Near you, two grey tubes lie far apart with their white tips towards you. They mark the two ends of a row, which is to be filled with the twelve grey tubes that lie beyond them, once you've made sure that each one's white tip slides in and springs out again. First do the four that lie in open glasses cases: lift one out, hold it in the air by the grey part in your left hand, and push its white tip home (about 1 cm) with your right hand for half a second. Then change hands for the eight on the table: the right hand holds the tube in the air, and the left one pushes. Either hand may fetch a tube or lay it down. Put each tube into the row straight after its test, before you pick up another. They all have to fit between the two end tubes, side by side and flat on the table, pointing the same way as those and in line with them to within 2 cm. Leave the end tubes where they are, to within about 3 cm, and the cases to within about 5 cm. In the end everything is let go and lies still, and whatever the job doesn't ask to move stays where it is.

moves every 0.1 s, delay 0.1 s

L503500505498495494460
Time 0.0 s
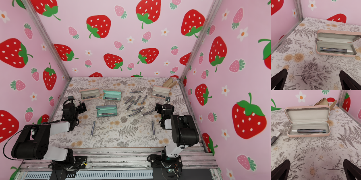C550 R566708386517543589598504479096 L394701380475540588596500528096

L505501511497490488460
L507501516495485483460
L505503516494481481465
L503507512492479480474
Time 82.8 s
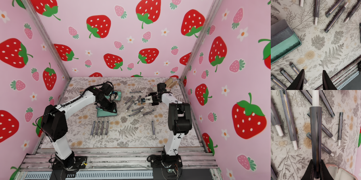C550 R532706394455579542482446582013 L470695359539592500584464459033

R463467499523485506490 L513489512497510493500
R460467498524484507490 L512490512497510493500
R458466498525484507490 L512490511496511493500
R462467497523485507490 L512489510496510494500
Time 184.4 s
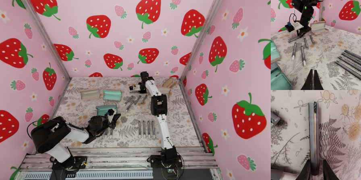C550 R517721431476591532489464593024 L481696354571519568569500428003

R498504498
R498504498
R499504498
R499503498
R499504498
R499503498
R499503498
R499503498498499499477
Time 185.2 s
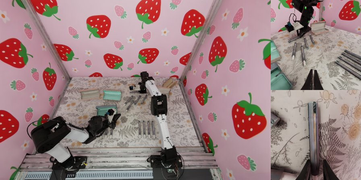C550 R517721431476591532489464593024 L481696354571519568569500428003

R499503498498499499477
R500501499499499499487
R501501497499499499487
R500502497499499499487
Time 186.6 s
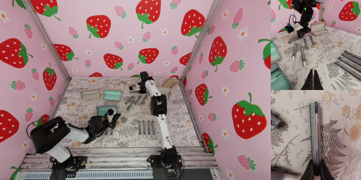C550 R516722430476592531490466594015 L480695354571519568569500428003

R499446489495524507490
R498445491496527508490 L501501501
R499455487495529508490 L501501502
R500454486495530507490 L502501502
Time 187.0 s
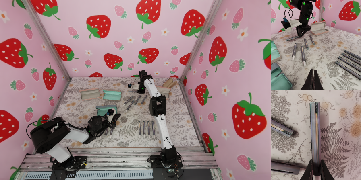C550 R514717425477594524508478597015 L480695354571519568569500428003

R500450487497531507490 L502501502
R499447489499532507490 L503501503
R499450488499532506490 L504502503
R498453490500532506490 L504502504
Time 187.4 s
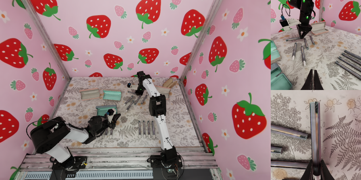C550 R512715417479596517533491594015 L480695354571519568569500428003

R497456490500532505490 L504502504
R498458489500532505490 L505502505
R498458490500532504490 L505502505
R498458490501532504490 L506503505
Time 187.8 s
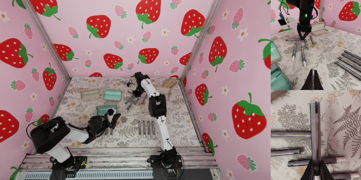C550 R509714410481598512557501582015 L481695355571518568569500428003

R498458490501532504490 L505503505
R498459488501532503490 L505504505
R498459489502533503490 L505503505
R498459489502533503490 L506504505
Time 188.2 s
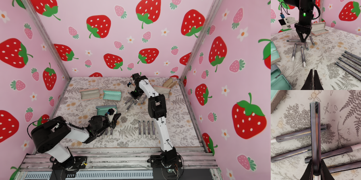C550 R507712403484598508577507564014 L481695355571518568569500428003

R499460489502533502490 L506503505
R498460490503533502490 L505504505
R499462489503533502490 L505503505
R499462487502533501490 L506503505
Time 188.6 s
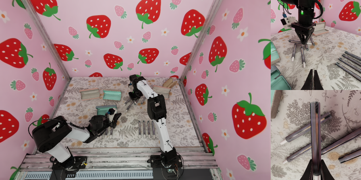C550 R504710396487599505591510540014 L482695356571519568569500428003

R499462488503533501490 L506503505
R498463489503533501490 L506503505
R499464487503533500490 L505504505
R499464488504533500490 L505504505
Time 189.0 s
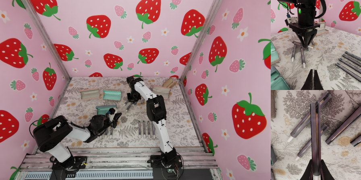C550 R501709389490599501599510513014 L482695356571519568569500428003

R500464487504533499490 L505503505
R500465487504533499490 L505503505
R500465488505533499490 L505503505
R501466487505533498490 L506503505
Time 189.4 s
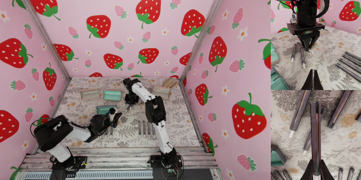C550 R498708382493600498599506486014 L483695357571519568569500428003

R501466487505533498490 L506503505
R501467487506533498490 L506503506
R502468488506531498490 L505503505
R503468490506528498490 L505504505
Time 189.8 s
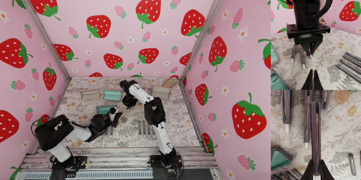C550 R496706375497600496592501460014 L483695357571519568569500428003

R504469494507525498490 L505503504
R506470499508519499490 L504503504
R507470500508516499490 L504503504
R507470500508515499490 L504503504
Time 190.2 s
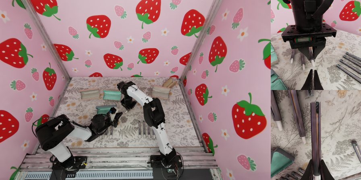C550 R494706371500600494582497442014 L484696358571519568569500428003

R506470499508514499490 L504503504
R505470498508514499490 L502501502
R505470498508514499490 L502500501
R507471501508512499490
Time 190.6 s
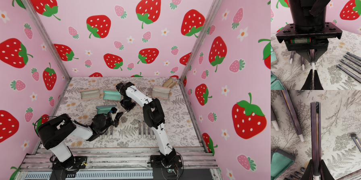C550 R493705369501600494576495435014 L485697358571520568569500428003

R508472504508509500490
R509472506508506500490
R509472507509505500490
R509472507509504500490
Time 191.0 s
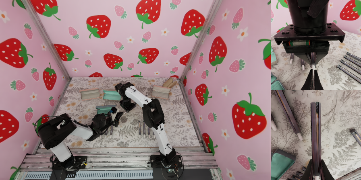C550 R493705368502600494572494431014 L485696358571519568569500428003

R509472507509504501490
R508475506507503501490
R506482505505502501490
R503492503
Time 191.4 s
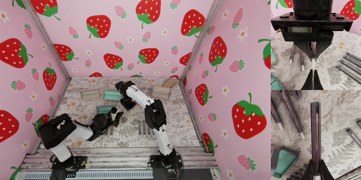C550 R494698368501600500570499429014 L485696358571519568569500428003

R501499503
R500500503
R499500502
R499500502
R499500502
R499500502
R499500502
R499500502
R498500501
R498501501
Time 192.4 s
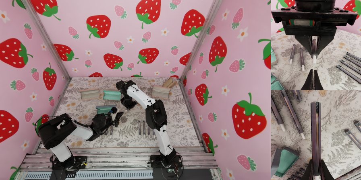C550 R495697369502600501570500429014 L485696358571519568569500428003

hold
R499502500
R499502500
R499502500
R499502500 L502498503
R499502500 L505497506
R499502500 L506498507
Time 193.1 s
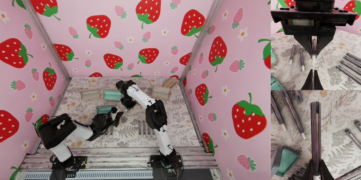C550 R495697369501600501570500428014 L485696359571518568569500428003

R500502500 L506504507
R500502499 L505509506
R500502499 L505511506
R500502499 L507510508
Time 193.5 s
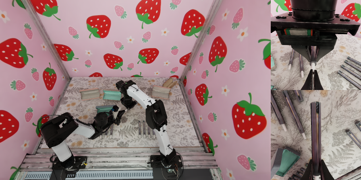C550 R495697369501600502570500428014 L488695361571517568569500428003

R500502499 L508510510
R498502497 L509511510
R497502496 L507511508
R495502494 L505511507
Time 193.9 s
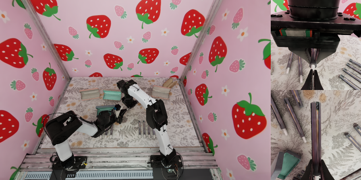C550 R497697371503600503569500427014 L491695364571516568569500428003

R494501494 L505511507
R494501493498499502490 L506511507
R494501493497499502490 L506512507
R492500491497498503490 L505511507
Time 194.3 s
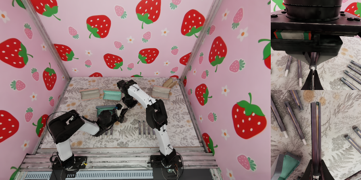C550 R498698372505600505568500427014 L493696366571516568569500428003

R491499490496498503490 L504510505
R489499489496498504490 L502509504498500502500
R489499488496498504490 L502509503498500502500
R488499488496498504490 L501509503498500502500
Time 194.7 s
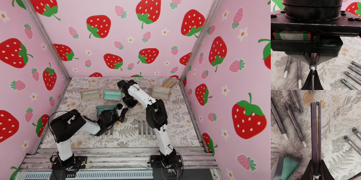C550 R498698373506600505568500427014 L494696367571516569569500428003

R488499488496498504490 L501509502498500503500
R488498487496498504490 L502509502498500503500
R489499488496498504490 L501509502498500503500
R489499487495498504490 L501509502497500503500
R489499487495498504490 L501509502497500503500
R489499487495498504490 L502509502497500503500
R488499487496498504490 L502509502498500503500
R488499487496498504490 L501509502497500503500
R489499487495498504490 L501509502497500503500
R489499487495498504490 L491506492498501503500
R489499487495498504490 L481504481498501503500
R489499487496498504490 L471502472497501503500
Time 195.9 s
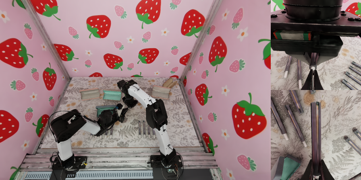C550 R497698372504600504569500427014 L492696366571515569570500428003

R495498493498499502490 L466498467498500502500
R504498500 L467495468
R511498507502502497490 L478497478
R516498513505502495490 L488499488
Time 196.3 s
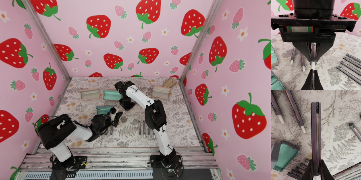C550 R491698366497600497571500430014 L483695357571516569570500428003

R516498514506502494490 L495502495
R514498514506502495490 L495506496
R517502500508494494490 L495505496
R518506485510487495490 L495506496
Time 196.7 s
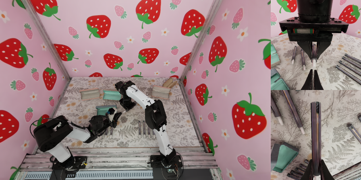C550 R493699367499600497571499429014 L482694356571515569570500428003

R516507472511480496490 L496504497
R509503473514476499490 L498501498
R501502477515473501490
R501505478515473500490
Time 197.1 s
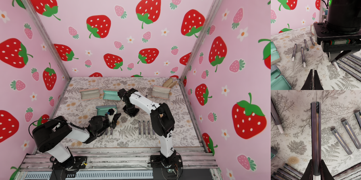C550 R501702354505600501581497442014 L481695355571518568569500428003

R502507478514473500490
R503508477514474500490
R503508477514474500490
R503508478514474500490
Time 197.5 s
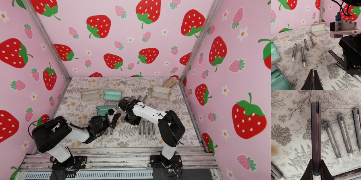C550 R505706342505599510593499464014 L481695355571518568569500428003

R502511480514475500490
R500513484513477500490
R497511492512481500490
R494511501510487501490
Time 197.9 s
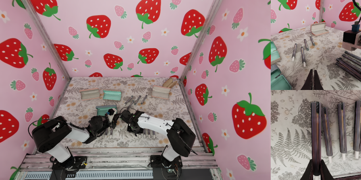C550 R508711331503598519599499488014 L481695355571518568570500428003

R492511507509491502490
R492512509508494502490
R492511508507494502490
R492509507506495502490
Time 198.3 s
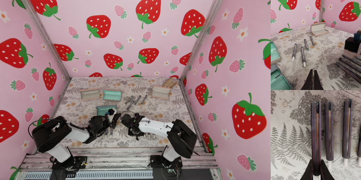C550 R509716330502597523600499496014 L481695355571518568570500428003

R492509506505496502490
R493509506505496501490
R494510505505496500490
R495511505504496500490
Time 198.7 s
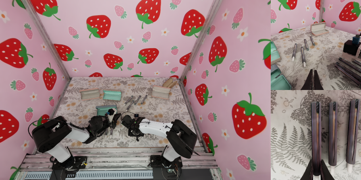C550 R508718331500597525600501498014 L481695355571518568570500428003

R495508504504496500490
R495505505504497500490
R495503505503498500490
R495502505503498500490
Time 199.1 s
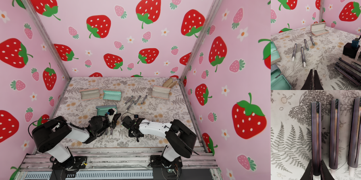C550 R508720330500597525600501500014 L481695355571518568570500428003

R496503504503498499490
R496503504503498499490
R497502503503498499490
R498501503
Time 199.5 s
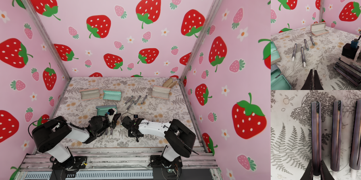C550 R508720331500596527600500501014 L481695355571518568570500428003

hold
hold
hold
hold
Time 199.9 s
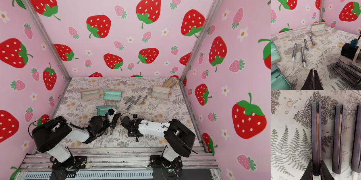C550 R507720332499596529600500502014 L481695355571518568570500428003

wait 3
R500500499499500500515
R500500499499500500515
R500500499499500500513
hold
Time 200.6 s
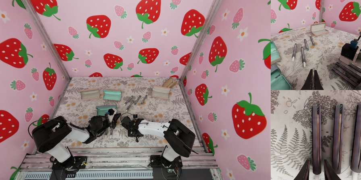C550 R507720332500596528600500502027 L481695355571518568570500428003

hold
hold
R498481498504499507500
R498463496508498513500
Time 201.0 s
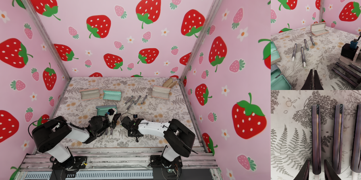C550 R507720332500596529600500502028 L481695355571518568570500428003

R498455498508490509500
R499457501506483501500
R502472510502478491500
R502477517502476488500
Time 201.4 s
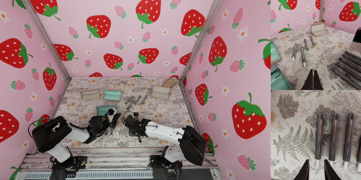C550 R507709331490593535599507512028 L481695355571518568570500428003

R503482524502474487500
R503487527501473487500
R502491528500472487500
R500493529500471488500
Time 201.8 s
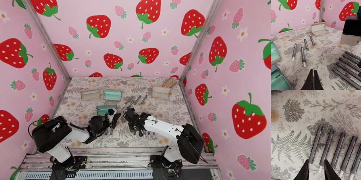C550 R508705338494594534594493534028 L481695355571518568570500428003

R498493529500471489500
R498494529500471489500
R497493530500471490500
R498494530500471490500
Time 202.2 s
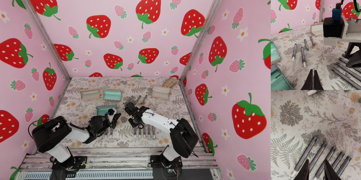C550 R509704348498595533580482557028 L481695355571518568570500428003

R498494531500471490500
R498494531499470490500
R498494531499470490500
R498494530499471490500
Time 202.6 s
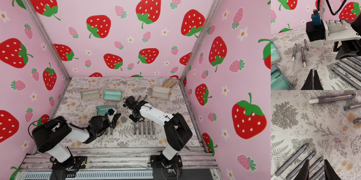C550 R509704357501595532559474576028 L481695355571518568570500428003

R498494529498471491500
R499495530498471491500
R500495530497471491500
R500496529497471490500
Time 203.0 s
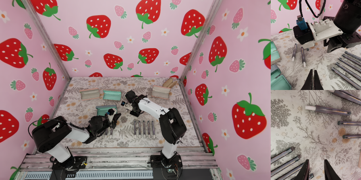C550 R510704367504595532534469589028 L481695355571518568570500428003

R499496528497471490500
R499496528496471491500
R501496528496472491500
R502497529496472491500
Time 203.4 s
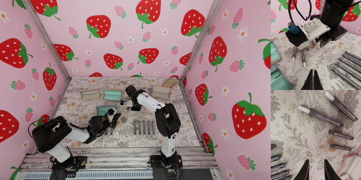C550 R509703377506595531505469595028 L481695355571518568570500428003

R502498527495472491500
R502498526494471491500
R502498526494471491500
R502498525494471491500
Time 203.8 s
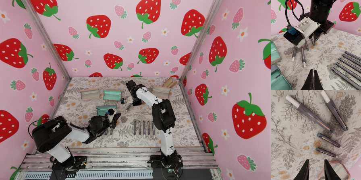C550 R510703388507595531477472593028 L481695355571518568570500428003

R503499525493471491500
R503501523493472491500
R503501514493479494500
R504503510493481494500
